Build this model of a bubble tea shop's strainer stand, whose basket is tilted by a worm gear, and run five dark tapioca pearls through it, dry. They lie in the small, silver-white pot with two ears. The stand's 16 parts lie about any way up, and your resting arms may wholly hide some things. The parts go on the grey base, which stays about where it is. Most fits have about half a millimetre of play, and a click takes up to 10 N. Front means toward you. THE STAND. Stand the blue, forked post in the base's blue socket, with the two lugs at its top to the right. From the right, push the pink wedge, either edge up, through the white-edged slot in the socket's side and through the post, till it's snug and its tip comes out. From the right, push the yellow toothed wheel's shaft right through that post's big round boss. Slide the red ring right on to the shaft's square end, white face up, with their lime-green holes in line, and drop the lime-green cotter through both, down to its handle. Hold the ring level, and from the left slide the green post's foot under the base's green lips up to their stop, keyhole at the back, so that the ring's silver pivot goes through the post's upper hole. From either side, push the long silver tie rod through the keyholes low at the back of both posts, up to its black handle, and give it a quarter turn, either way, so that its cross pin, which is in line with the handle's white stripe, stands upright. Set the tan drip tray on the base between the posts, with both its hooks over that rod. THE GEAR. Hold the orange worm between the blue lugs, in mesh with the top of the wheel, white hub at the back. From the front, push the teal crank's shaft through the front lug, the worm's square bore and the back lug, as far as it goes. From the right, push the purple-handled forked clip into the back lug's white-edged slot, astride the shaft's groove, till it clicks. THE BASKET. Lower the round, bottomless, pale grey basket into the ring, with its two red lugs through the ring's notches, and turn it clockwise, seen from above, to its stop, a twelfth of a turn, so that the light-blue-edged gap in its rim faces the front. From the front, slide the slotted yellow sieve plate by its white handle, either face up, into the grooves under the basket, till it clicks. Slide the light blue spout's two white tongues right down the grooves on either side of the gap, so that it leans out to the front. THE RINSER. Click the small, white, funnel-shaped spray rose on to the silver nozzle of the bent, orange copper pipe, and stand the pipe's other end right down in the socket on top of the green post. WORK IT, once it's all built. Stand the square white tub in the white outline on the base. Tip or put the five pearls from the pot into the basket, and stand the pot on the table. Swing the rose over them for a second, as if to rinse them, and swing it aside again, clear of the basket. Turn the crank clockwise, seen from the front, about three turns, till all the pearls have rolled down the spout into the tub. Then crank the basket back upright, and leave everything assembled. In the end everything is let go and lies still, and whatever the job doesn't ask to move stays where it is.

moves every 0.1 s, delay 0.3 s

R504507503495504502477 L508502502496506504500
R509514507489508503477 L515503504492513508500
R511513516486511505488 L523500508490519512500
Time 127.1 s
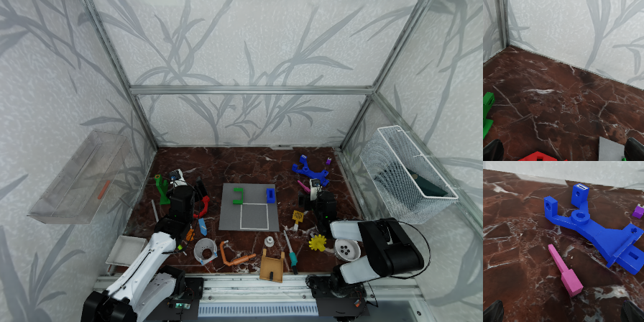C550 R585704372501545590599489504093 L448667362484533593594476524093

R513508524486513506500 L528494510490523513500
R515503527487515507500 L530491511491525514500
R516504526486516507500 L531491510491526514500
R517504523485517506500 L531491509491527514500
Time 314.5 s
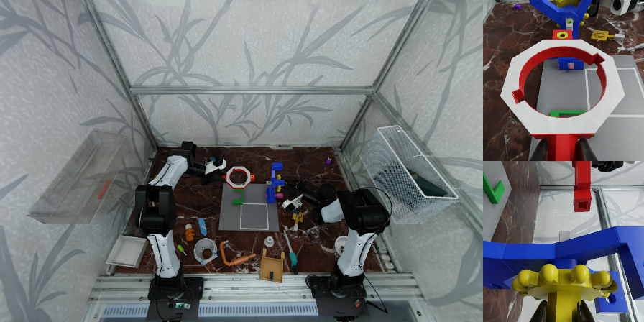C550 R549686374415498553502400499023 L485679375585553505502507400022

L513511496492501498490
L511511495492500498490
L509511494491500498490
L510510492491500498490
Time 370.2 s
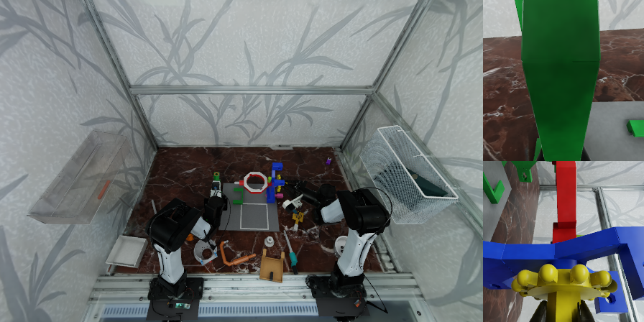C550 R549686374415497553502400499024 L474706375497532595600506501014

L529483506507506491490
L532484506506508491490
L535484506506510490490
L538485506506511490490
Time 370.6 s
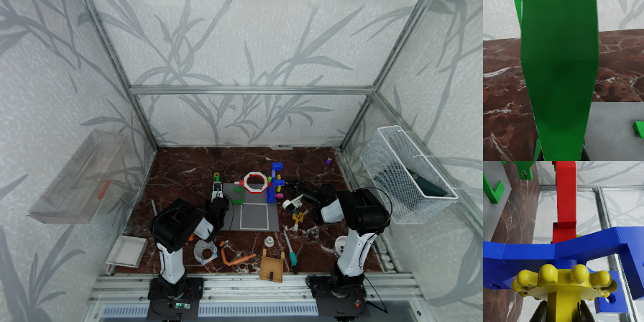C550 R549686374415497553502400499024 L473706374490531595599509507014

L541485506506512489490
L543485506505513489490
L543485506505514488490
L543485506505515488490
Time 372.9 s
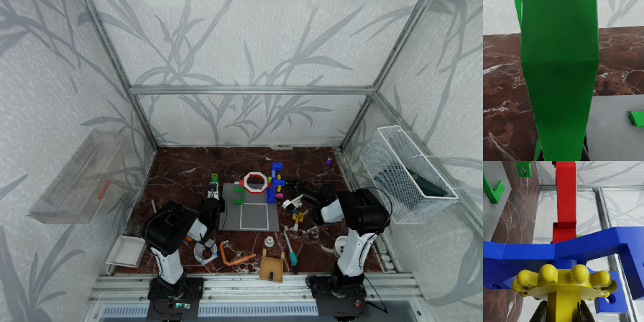C550 R549686374415497553502400499024 L472706373501534594600504497014

L526476511509502491490
L529478509509505490490
L532479509509507489490
L535480509509508488490
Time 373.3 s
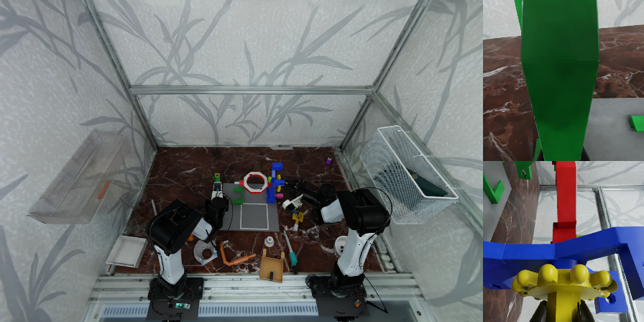C550 R549686374415497553502400499024 L474706374493532594599510504014

L538482508508509488490
L540483508507511488490
L542485507506513488490
L543486506506514487490
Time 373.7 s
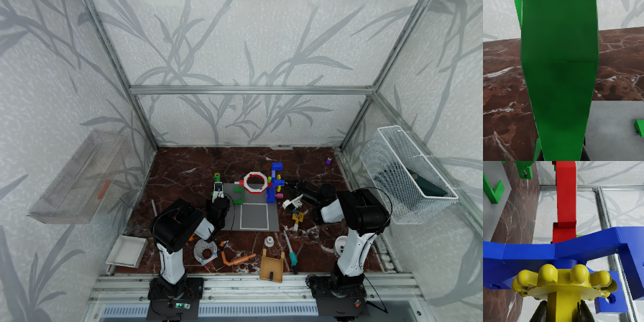C550 R549686374415497553502400499024 L474706374488531594599512509014

L543485506506515487490
L543485506505515487490
L543485506505516487490
L543485506505516487490
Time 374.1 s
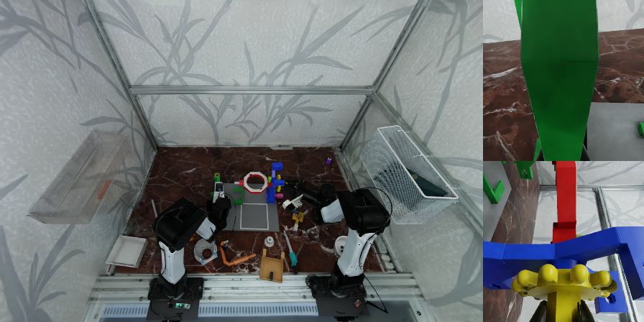C550 R549686374415497553502400499024 L474706374485529594599513512014

L543485506505516487490
L543485506505516487490
L543485506505516487490
L543485506505516487490
L528485504501511492490
L512485502498507497490
L508486501497506498490
L511473503502509493490
L513460508508510488490
L515465509511511485490
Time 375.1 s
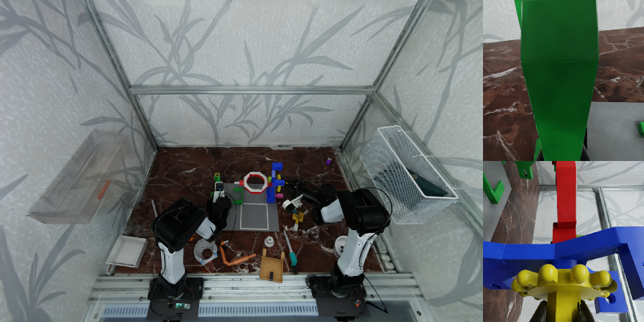C550 R549686374415497553502400499024 L474706374486531594598514510014

L516471510513511483490
L515482509512507486490
L512488509511501489490
L514487508509500491490
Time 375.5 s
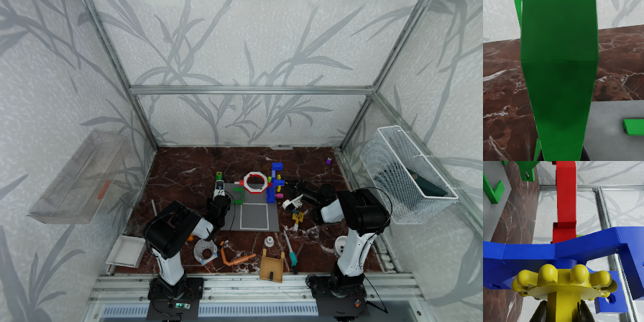C550 R549686374415497553502400499024 L476704374493534594599512503014

L514488506507500493490
L514488505505501495490
L514489505504501496490
L513491504504501496490
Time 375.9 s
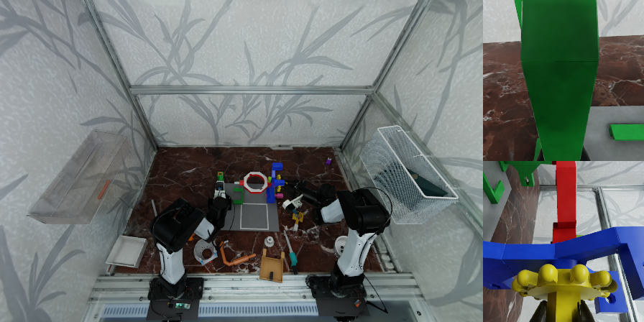C550 R549686374415497553502400499024 L479705375499529596600504499014

L513492504503501496490
L512493504503501497490
L510493504503500497490
L507493504503500497490
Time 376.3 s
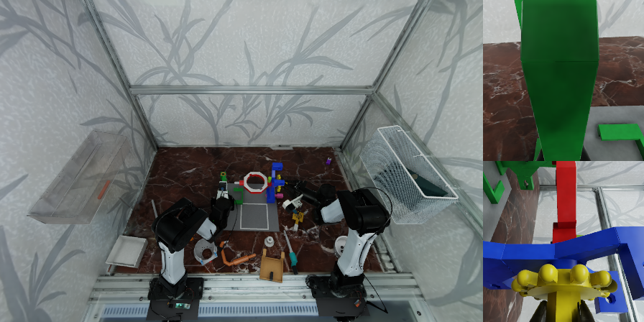C550 R549686374415497553502400499024 L482705375501528596600503498014

L505493504502500497490
L504493504502500497490
L504492504502500497490
L504493504502500497490
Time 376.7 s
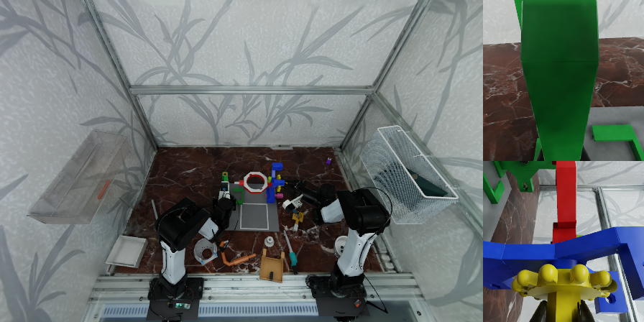C550 R549686374415497553502400499024 L484705375501528596600503498014

L504493503502500497490
L503493503502501498490
L502493503502501498490
L502493502503500498490
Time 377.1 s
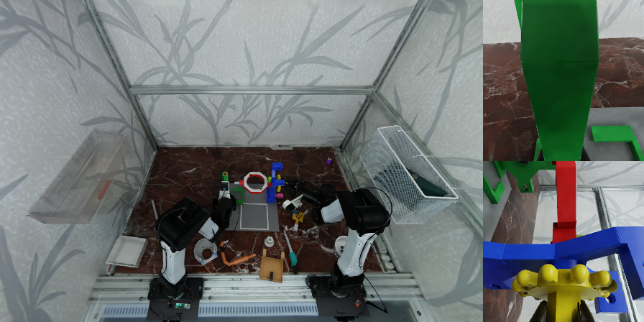C550 R549686374415497553502400499024 L484705375501528596600502498014

L501493502503500498490
L500493502503500498490
L500493502
L500493502
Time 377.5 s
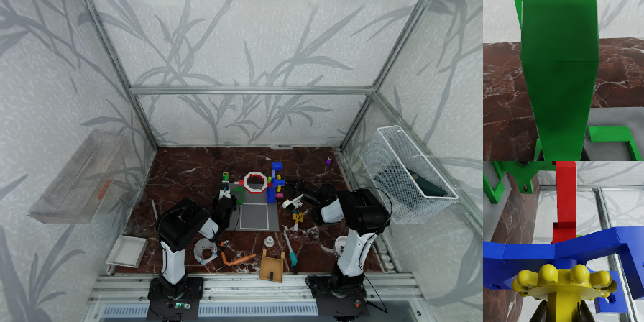C550 R549686374415497553502400499024 L485705375502528596600502497014

L501494502
L500496501
L500497501
hold
hold
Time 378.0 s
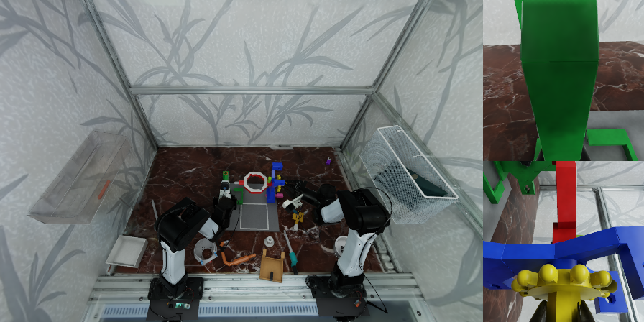C550 R549686374415497553502400499024 L485703376503526596600501497014

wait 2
L501502499
L503504499
L503506499
L503508499
L504505499
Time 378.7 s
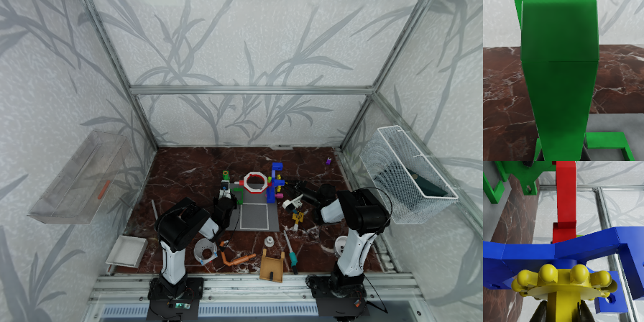C550 R549686374415497553502400499024 L485703376503526597600500497014

L503501500
L502501500
L499501500
L498501500
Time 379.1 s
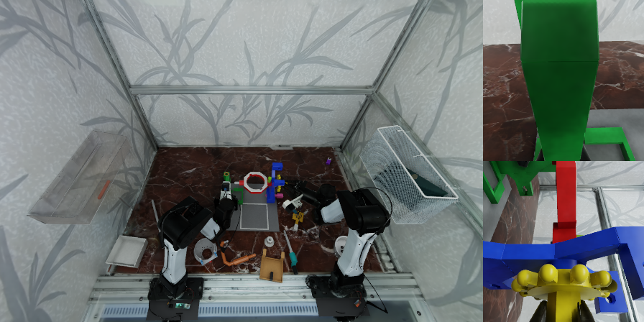C550 R549686374415497553502400499024 L487705376504526596600500496014

L498501500
L498501500
L498501500
L498500500
hold
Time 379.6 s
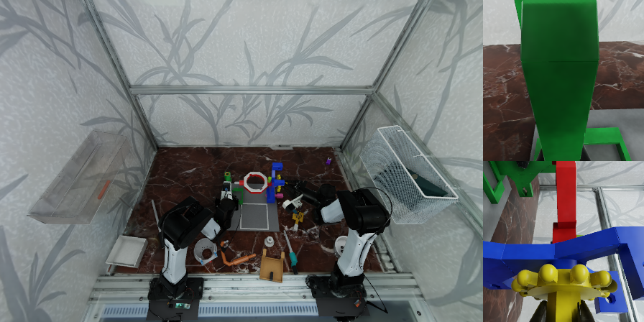C550 R549686374415497553502400499024 L487705376504526597600500496014

hold
hold
hold
L501501500
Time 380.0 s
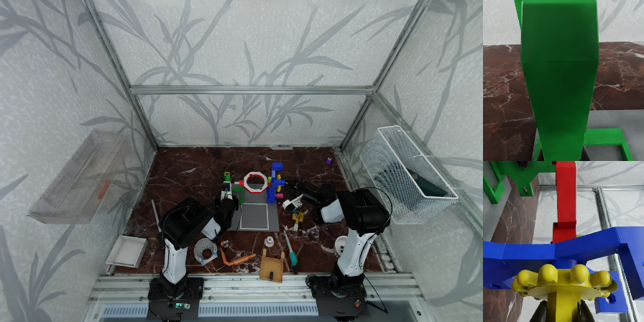C550 R549686374415497553502400499024 L487705376503525597600500497014

L502501499
L502501499
L502501500
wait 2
L501502500
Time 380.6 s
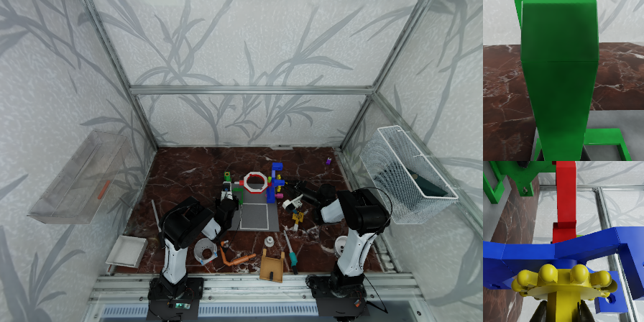C550 R549686374415497553502400499024 L487705375503525597600500497014

L501502499
L502502499
L502501499
L503501500
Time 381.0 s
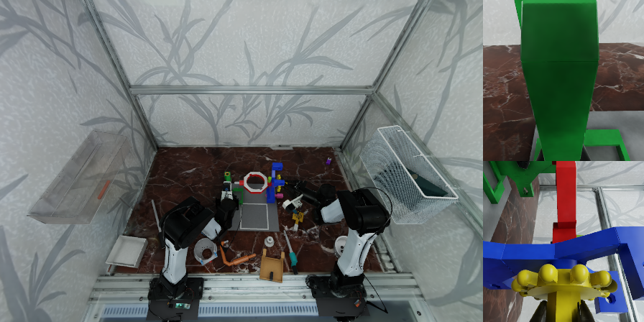C550 R549686374415497553502400499024 L487705376503525597600500497014

L503501500
L502502500
L502502500
hold
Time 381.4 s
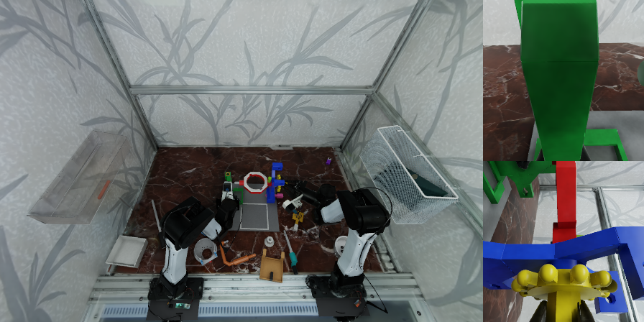C550 R549686374415497553502400499024 L488705375503525597600500497014

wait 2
L503501500500499500490
L505502500
L507501500
L500500500
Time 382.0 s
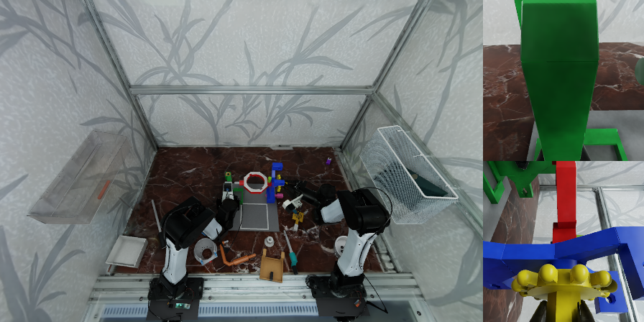C550 R549686374415497553502400499024 L488705375502525597600500498014

L500500500500500500490
hold
L503500499
L499506497498501502490
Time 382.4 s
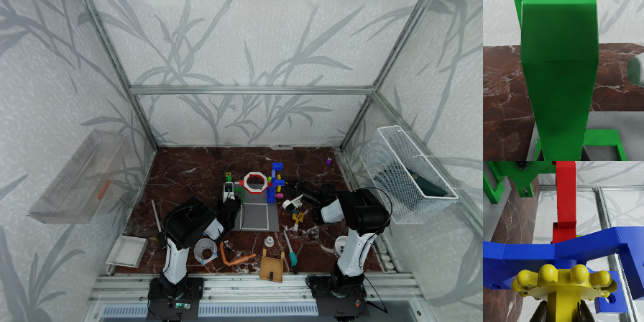C550 R549686374415497553502400499024 L489705375499524597600502501014

L498512495496501504490
L498512495496501504490
L498512495496501504490
L500511495496502503490
L502511495496502503490
L505504497498503500490
L508497499501503498490
L508491501503503496490
L509485502505503494490
L510489501504503495490
L511493499502504496490
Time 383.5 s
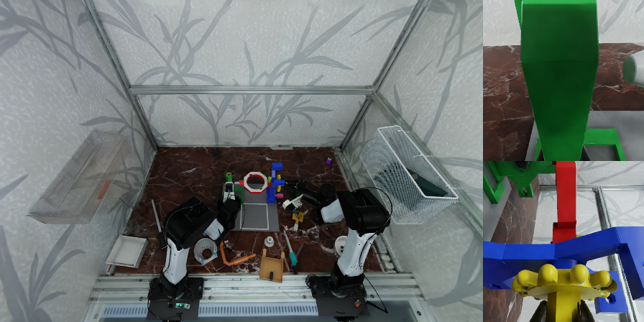C550 R549686374415497553502400499024 L489705375499524597600502500014

L511496498501504497490
L511499498500505498490
L511500498500505498490
L508500499500503499490
L504500499500501499490
L502501500500500500490
L503501500
L503501500
L503501500
L503501500
L503501500
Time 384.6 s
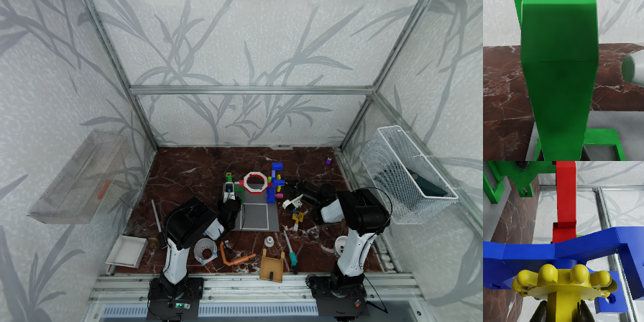C550 R549686374415497553502400499024 L489705375499524597600502501014

L503501500
L503501500
L503501500
L502501500
L502501500
L505501500499502499490
L508502500498504499490
L509501501498504499490
L510501501499504498490
L510501501499504498490
L510501501499504498490
L510501501499504498490
L510501501499505498490
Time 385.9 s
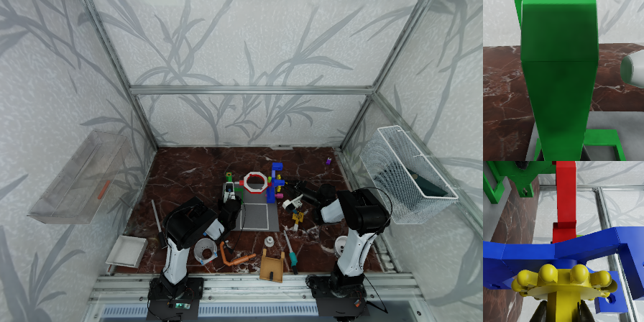C550 R549686374415497553502400499024 L489705375498524597600502502014

L509501501499505498490
L509501501499505498490
L510501501499505498490
L510501501499505498490
L501501501499505498490
L495501501499505498490
L491501501499505498490
L489501500499505498490
L487501500498504499490
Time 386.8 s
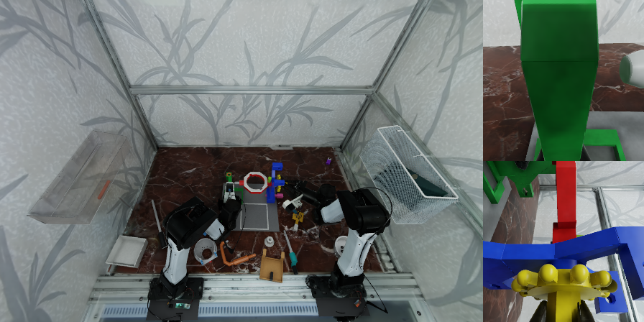C550 R549686374415497553502400499024 L489705375498524597600502502014

L486501500498503500490
L487502499
L487501499
L488501499
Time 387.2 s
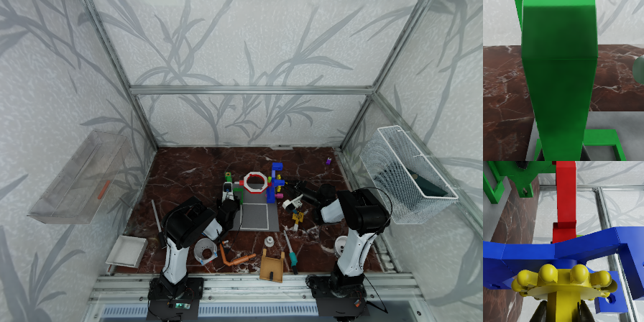C550 R549686374415497553502400499024 L488705375503524597600499498014

L490501499
L490501499
L491501499
L492501499
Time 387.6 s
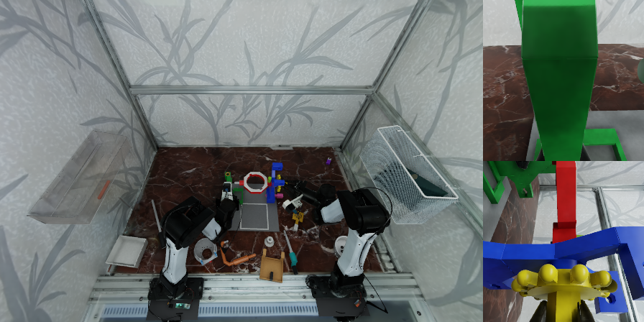C550 R549686374415497553502400499024 L488705375504524597600499496014

L494501499
L495501499
L496501499
L497501499
L497501499
L496501500
L496501500
L496501500
L496501500
L495501500
L496501500
L496501499
L497501499
L497501499
L497501500
L497501499
L497501499
L497501499
L497501499
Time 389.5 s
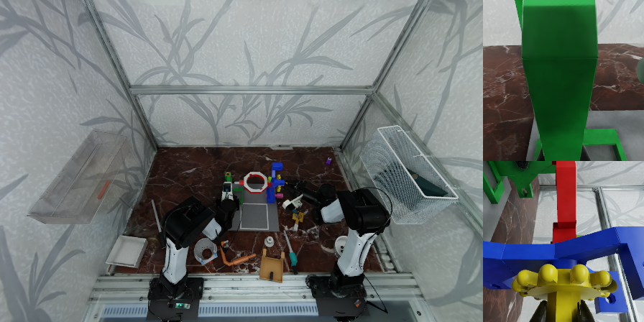C550 R549686374415497553502400499024 L488705375504524597600499496014

L497501499
L498501499
L498501499
L498501499
L498501498
L498501498
L499501498
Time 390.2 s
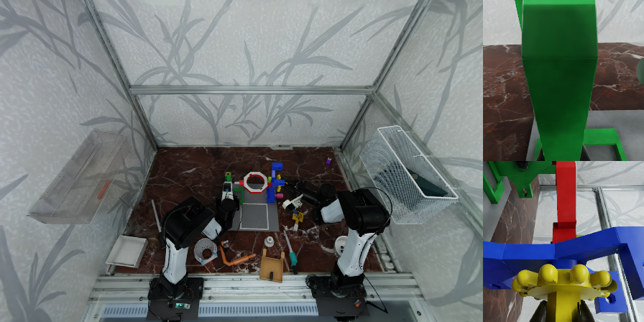C550 R549686374415497553502400499024 L488705376504525597600500496014

L499501498
L499501498
L498501499
L498501499
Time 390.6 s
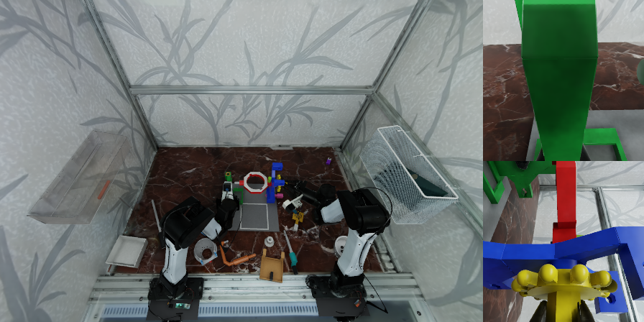C550 R549686374415497553502400499024 L488705375504525597600500496014

L499501499
L499501499
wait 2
L502501499
L505501499
L506501500
L504501501
L503501501
L503501501
L503501501
L503501501
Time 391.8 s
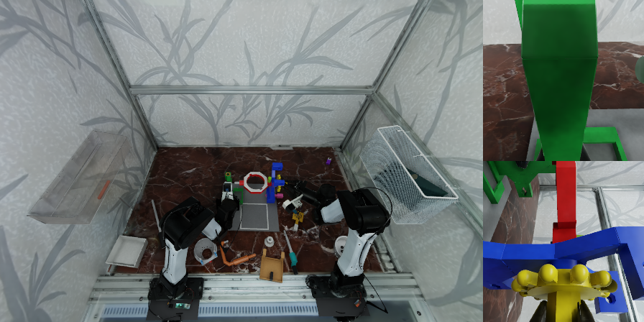C550 R549686374415497553502400499024 L488705375503526597600500497014

L503501501
L503501501
L503501501
L502501501
L502501501
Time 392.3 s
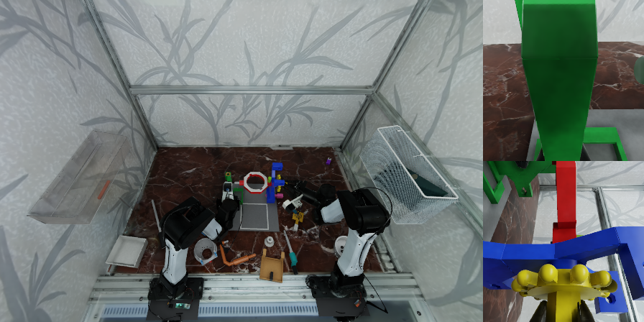C550 R549686374415497553502400499024 L488705375502526597600500498014

hold
hold
hold
hold
L502501500
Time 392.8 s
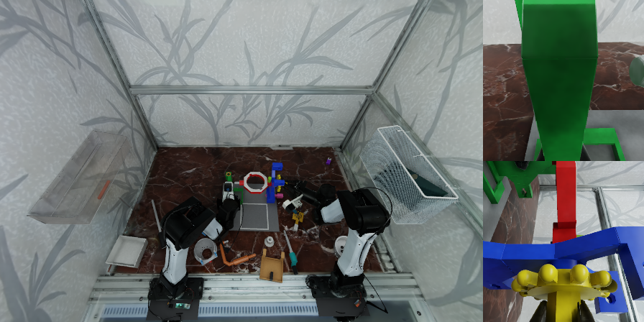C550 R549686374415497553502400499024 L489705375502525597600500498014

L505501499
L508501499
L510500500
L510500500
L500500500500500500490
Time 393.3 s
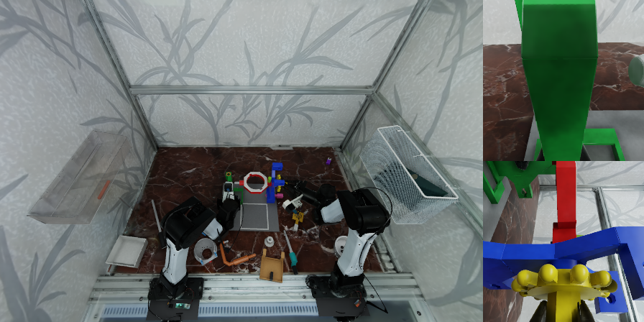C550 R549686374415497553502400499024 L489705375501525597600500498014

hold
hold
hold
R500500500500501500490 L501499499
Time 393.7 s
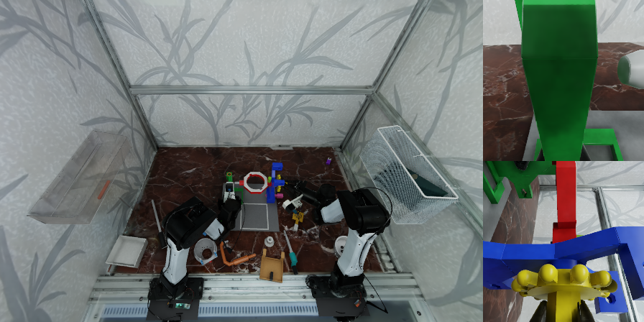C550 R549686374415497553502400499024 L490705375500525597600501500014

R500500499500503501490 L503499499500503499490
L506498499501503498490
L507498499501503498490
L507497499501502498490
L506498499
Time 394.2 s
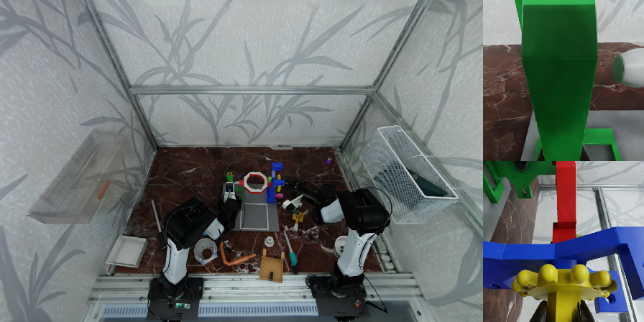C550 R549686374416497554502400498024 L490705375501525597600501498014

L507498499
L507498499
L507498499
L503499500500499500490
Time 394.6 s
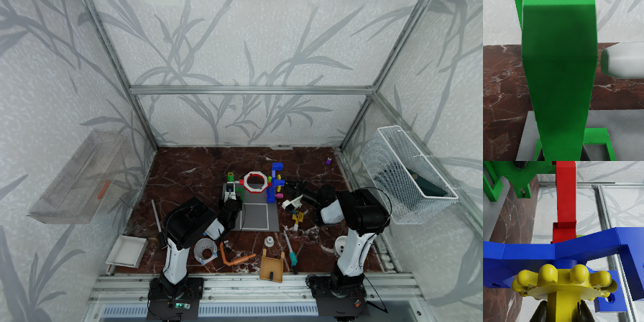C550 R549686374417497555502400498024 L491705375503525597600500497014

L500500500499498501490
hold
hold
hold
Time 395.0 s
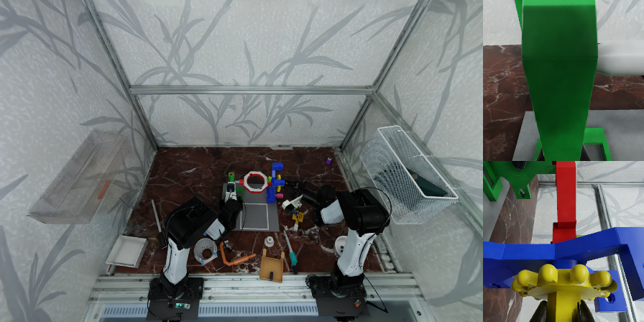C550 R549686374417497555503400498024 L492705375504525597600499496014

hold
hold
hold
hold
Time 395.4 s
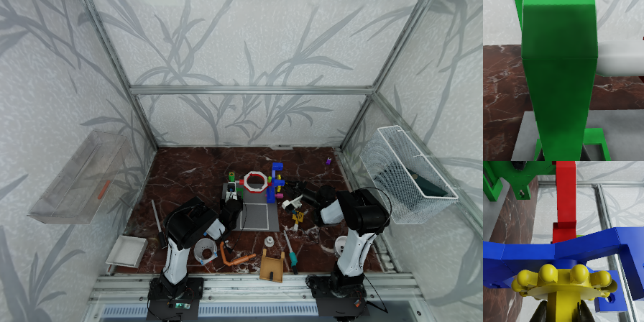C550 R549686374417497555503400498024 L492705375503525597600500497014

hold
hold
R500500500500499499490 L501502498499501501490
L503503498499502502490
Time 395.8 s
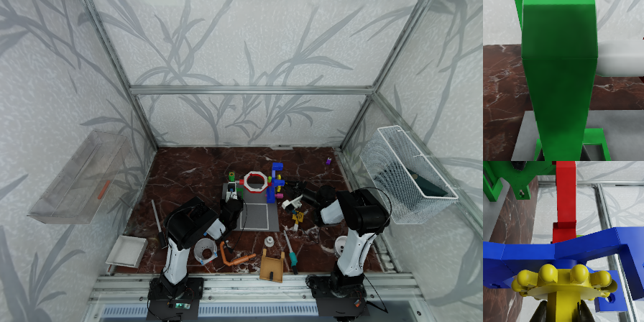C550 R549686374417497555503400499024 L492705375502525597600500498014

L506501498499503501490
L509499498500504499490
L508499498
L507498499
L507497499501502499490
L508497499
L509497499
L509497499
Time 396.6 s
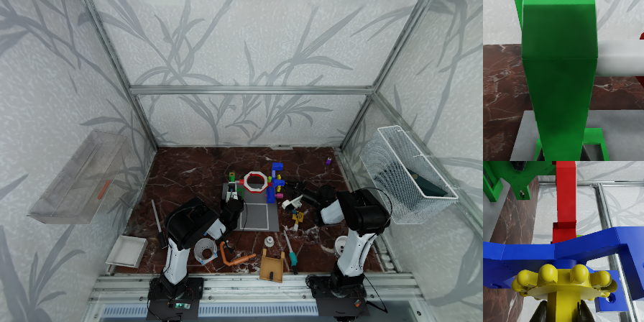C550 R549686374417497555503400499024 L493705375502525597600500498014

L510497499
L511497499501502498490
L513497499501502498490
L513497499501502498490
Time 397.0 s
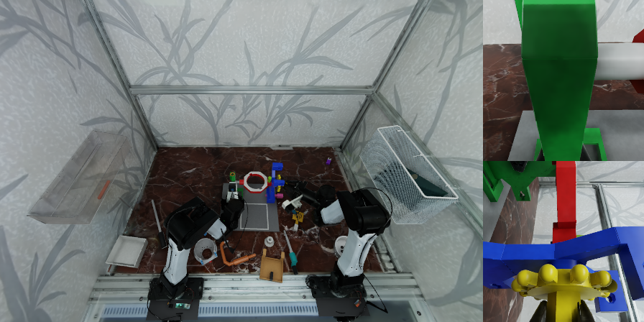C550 R549686374417497555502400499024 L493705375502526597600500498014

L514497499502503498490
L516497499502503498490
L518497499502504498490
L520497499502504498490
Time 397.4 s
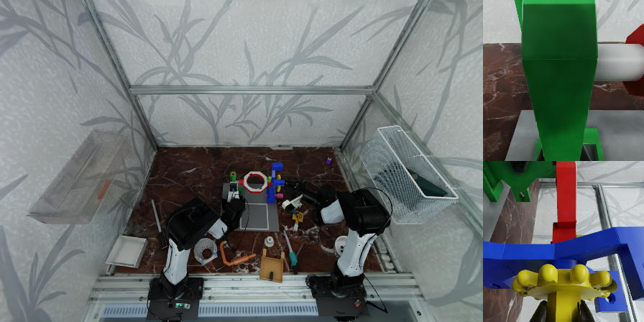C550 R549686374416497555502400499024 L494705375501526597600500499014

L521497499501505498490
L522497499501505497490
L522497499501506496490
L523497499502506496490
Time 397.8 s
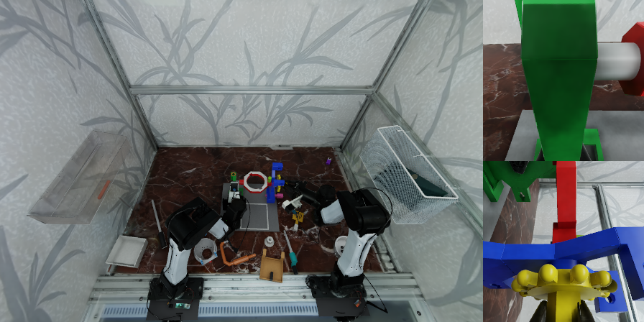C550 R549686374416497555502400499024 L494705375499526597600501501014

L520498499501505496490
L517499499501504497490
L516499499501504497490
L516499499501504497490
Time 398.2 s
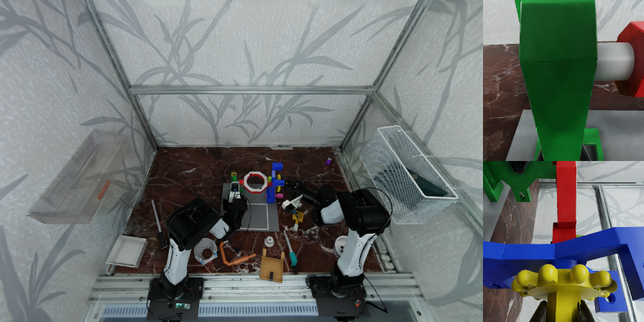C550 R549686374416497555502400499024 L495705375498526597600503502014

L517499499501504497490
L517499499501504497490
L517499499501504497490
L516499499501504497490
L517499499501505497490
L517499499501505497490
L517499499501505497490
L513488503505503494490
L509477507508501492490
L510477506508501492490
L512477506508502492490
L514477506508502491490
L517477506508503491490
L518477506508503491490
L520477506508503491490
L521477506508502491490
L523477506508502491490
L525477506508502491490
L527477506509503491490
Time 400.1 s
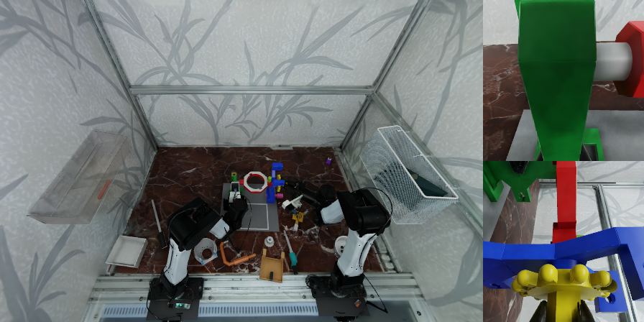C550 R549686374416497555502400499024 L495705375497526597600503502014

L529476506509504490490
L532475505509506490490
L532475505509507490490
L531475506509507490490
